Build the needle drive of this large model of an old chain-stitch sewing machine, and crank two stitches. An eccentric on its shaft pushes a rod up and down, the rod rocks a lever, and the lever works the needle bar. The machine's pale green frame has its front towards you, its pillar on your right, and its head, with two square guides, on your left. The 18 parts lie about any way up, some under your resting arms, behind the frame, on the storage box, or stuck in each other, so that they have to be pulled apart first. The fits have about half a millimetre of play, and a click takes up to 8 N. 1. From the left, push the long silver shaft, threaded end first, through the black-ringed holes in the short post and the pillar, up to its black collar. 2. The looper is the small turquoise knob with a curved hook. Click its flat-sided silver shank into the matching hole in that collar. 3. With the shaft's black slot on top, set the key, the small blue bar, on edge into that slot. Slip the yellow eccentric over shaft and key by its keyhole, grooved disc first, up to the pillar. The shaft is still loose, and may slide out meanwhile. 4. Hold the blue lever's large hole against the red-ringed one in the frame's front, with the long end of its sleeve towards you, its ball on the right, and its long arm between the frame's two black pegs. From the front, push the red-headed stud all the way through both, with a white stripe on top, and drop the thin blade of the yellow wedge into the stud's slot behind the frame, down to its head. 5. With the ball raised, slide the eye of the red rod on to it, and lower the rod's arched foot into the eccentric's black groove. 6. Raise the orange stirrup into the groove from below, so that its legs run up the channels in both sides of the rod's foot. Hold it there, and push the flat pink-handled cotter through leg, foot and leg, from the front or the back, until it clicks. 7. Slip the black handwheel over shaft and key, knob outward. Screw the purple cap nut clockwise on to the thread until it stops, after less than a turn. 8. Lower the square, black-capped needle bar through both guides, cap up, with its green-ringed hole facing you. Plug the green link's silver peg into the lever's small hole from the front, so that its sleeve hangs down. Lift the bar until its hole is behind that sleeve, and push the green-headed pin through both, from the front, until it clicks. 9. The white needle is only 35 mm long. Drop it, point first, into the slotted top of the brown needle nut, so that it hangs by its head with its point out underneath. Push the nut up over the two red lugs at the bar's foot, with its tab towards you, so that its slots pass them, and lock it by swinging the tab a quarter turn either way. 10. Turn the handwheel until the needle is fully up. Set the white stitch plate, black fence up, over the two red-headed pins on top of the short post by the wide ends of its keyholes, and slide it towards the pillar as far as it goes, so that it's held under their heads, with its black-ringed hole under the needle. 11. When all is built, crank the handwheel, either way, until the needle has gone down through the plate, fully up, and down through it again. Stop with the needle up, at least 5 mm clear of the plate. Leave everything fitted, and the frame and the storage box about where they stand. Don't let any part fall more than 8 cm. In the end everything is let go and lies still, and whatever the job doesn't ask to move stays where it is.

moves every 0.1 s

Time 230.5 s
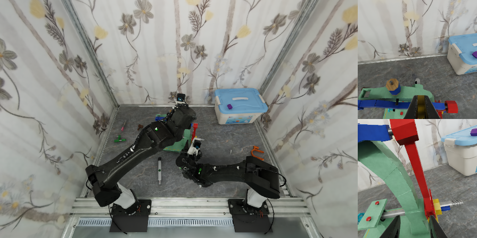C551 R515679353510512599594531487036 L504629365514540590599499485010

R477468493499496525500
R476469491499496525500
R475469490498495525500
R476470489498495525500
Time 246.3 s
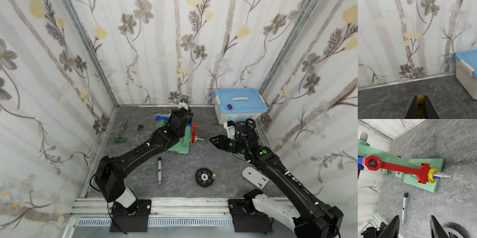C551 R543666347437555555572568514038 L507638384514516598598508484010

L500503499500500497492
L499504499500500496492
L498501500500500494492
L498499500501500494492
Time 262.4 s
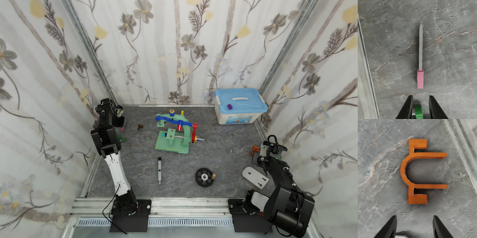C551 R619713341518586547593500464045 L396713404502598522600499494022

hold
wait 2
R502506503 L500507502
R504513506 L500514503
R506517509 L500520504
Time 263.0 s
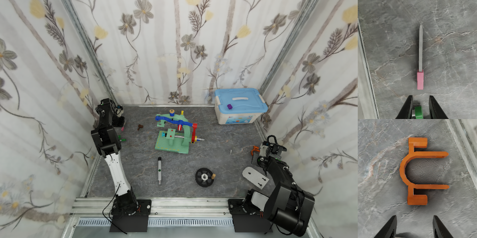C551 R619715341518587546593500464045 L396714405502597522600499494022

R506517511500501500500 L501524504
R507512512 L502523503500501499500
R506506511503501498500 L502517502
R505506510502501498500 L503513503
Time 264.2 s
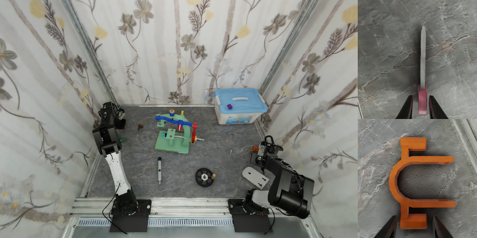C551 R622722346520587546593499463045 L396722407503597523600499494022

R499503503 L505506500
R499503502 L505506499
R499503502 L503505499
L502503500
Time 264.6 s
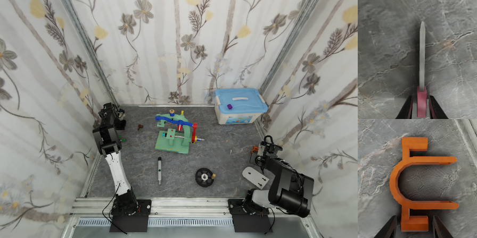C551 R621723346519587546593499462045 L396724406503598522600498494022

L501500501
hold
hold
hold
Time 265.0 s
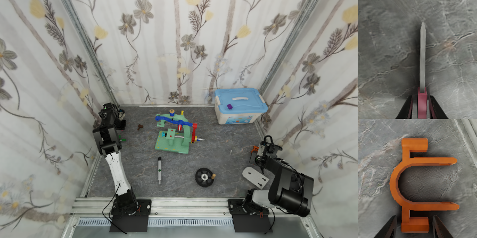C551 R621723346520586546593499462045 L396724406503597522600499493022

hold
L501499500
L502498500
hold
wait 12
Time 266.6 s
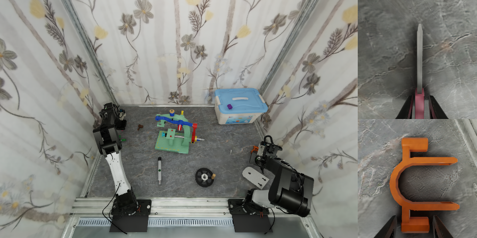C551 R621723346520586546593499462045 L397724406503597522600498494022

R500500500500499500471 L499499500500500500479
R500500500500499500471 L499499500500500500479
R500500500500499500484 L499499501500500500492
R500500500500500500487 L499499501500500500492
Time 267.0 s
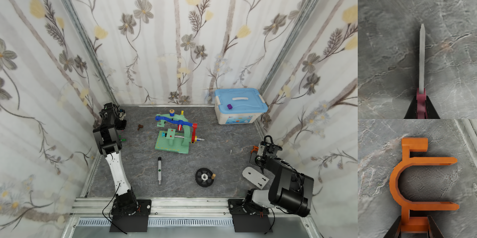C551 R621723346520586546593499462030 L397724406503597522600498494009

R500500500500500500487 L499498501500500500492
R500500500500500500487 L499498501
hold
L499499502
L499500502
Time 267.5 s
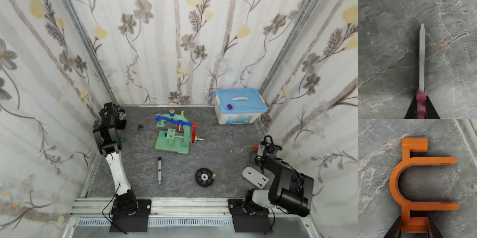C551 R621723346520586546593499462030 L397723406503598522600498494009

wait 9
R500487500 L500491500
R501475500 L500480500
R500470500502495495490 L509473492502505501492
R502467503504491490490 L518472481503510501492
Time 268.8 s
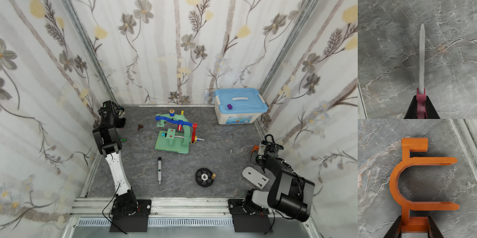C551 R621718346520586547593498464030 L397720406503597522600499492009

R501473503504490488490 L523474473503512501492
R500477503503489487490 L527468477508515501492
R499479503503488487490 L529467482513516502492
R499479502503488486490 L531473479513517502492
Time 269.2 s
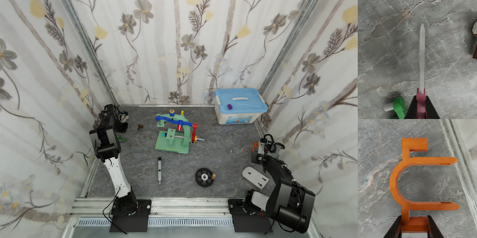C551 R621712346524582552596489474030 L406716394507597522598498480009

R500484501503491489490 L524479487511514502492
R499486500502491489490 L523481488511514502492
R498485500502490488490 L525482486512514502492
R497482502503489487490 L531483475511516502492
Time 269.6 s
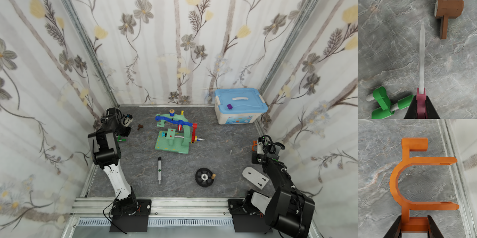C551 R620709347527578556596479483030 L413714386509596526595500468009

R498484502504491489490 L525481484510513502492
R499484502503491489490 L525480487512514502492
R500484501503491488490 L526484485512514502492
R499480503504489487490 L532487474511516502492
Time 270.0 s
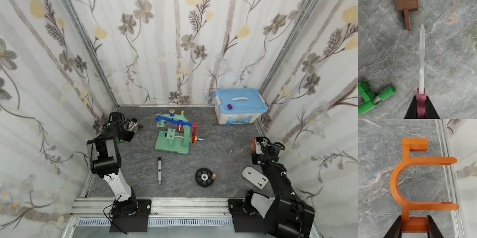C551 R619705347529574560595470492030 L422712378511595530590504456009

R499483502504491489490 L526486482509513501492
R499483502504491489490 L526484485510513501492
R499483502504490488490 L528486485511513501492
R498480503505489486490 L535489476510515502492
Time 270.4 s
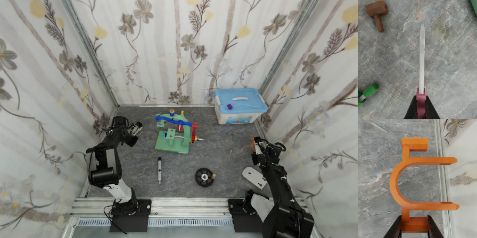C551 R618702346530570565592461499030 L430710371514593534583508445009

R499482503505491489490 L529489482509513501492
R499482504505491488490 L529488486510513501492
R499481504505490488490 L531489485510513501492
R499478504506489486490 L536491478510514502492
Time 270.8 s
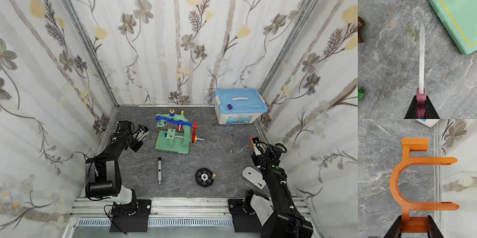C551 R618699346531566568587452507030 L440708364518591538575512435009

R499479505506491489490 L529490484509512501492
R498479505506490489490 L529490487509511501492
R498479506506489488490 L531491488509512502492
R497476506507488487490 L538493483509513502492
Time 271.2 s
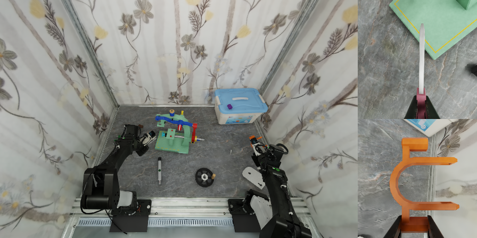C551 R617695346531562572581443514030 L451706358522589540565517426009

R498479506507490489490 L528493488508510502492
R498481505506491491490 L526492491509509502492
R499482505506492492490 L529493492509509503492
R499481505506493492490 L537493489509511503492
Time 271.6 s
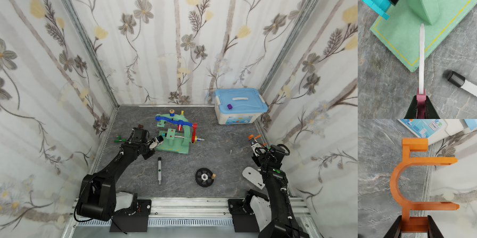C551 R616692347530558576574436520030 L462705354527587542553523418009

R499483505506494493490 L528493492508507502492
R499485504506496495490 L526493496508506502492
R500487504506497497490 L529494497509507502492
R500488504506498498490 L537493496510509502492
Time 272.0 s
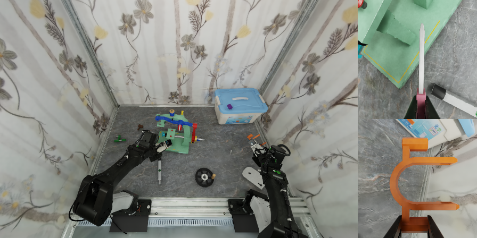C551 R616691347529556577571433522030 L474704350530586542541529413009

R501488504505499498490 L528494498509507501492
R501488504505499498490 L527495501508506501492
R501489504505499499490 L530495503508507502492
R501491503504500499490 L539495502509509502492
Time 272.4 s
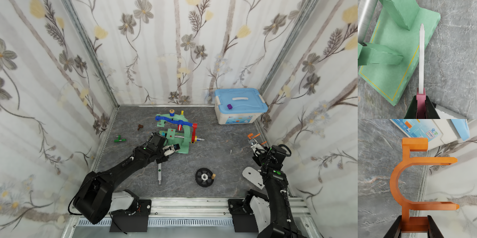C551 R616689347529553579570432520030 L484705348532585542529533410009

R501494502 L532491505509507501492
R500497501 L534486510511506499492
L537486512511507499492
L544487511512510500492
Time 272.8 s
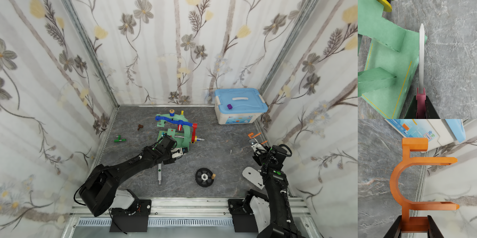C551 R616688348529552580570431519030 L495705347535584542518538409009

L536488509510508499492
L536488510510509499492
L538488511511510499492
L546490511511512500492
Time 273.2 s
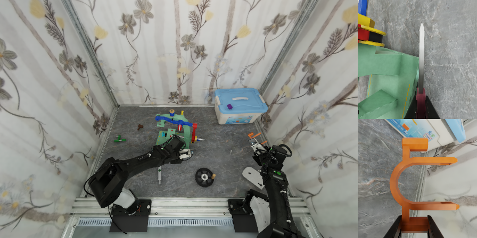C551 R616688348529552580570431519030 L506706347538583542507542410009

L537490508510510499492
L537490510510510499492
L539490511510511499492
L547492512511513499492
